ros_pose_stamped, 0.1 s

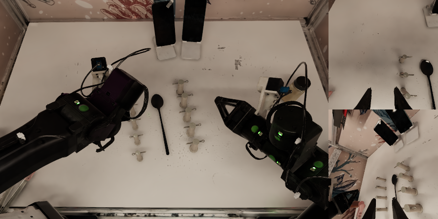R 280 -107 191, 78 55 -31, 9 -59 -80, 24. L 301 183 157, 64 21 -74, 21 -97 -10, 32. Camera 9 30 700, 44 1 -90, 1 -100 -1
right_pose: {position: {x: 0.2798, y: -0.1065, z: 0.1907}, orientation: {x: -0.793, y: 0.158, z: -0.405, w: 0.426}}
right_gripper: {position: 0.0244}
left_pose: {position: {x: 0.3011, y: 0.1830, z: 0.1574}, orientation: {x: -0.929, y: -0.079, z: -0.352, w: 0.084}}
left_gripper: {position: 0.0323}

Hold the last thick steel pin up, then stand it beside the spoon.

right_gripper: {position: 0.0246}
left_pose: {position: {x: 0.3038, y: 0.1813, z: 0.1603}, orientation: {x: -0.927, y: -0.078, z: -0.358, w: 0.074}}
left_gripper: {position: 0.0332}
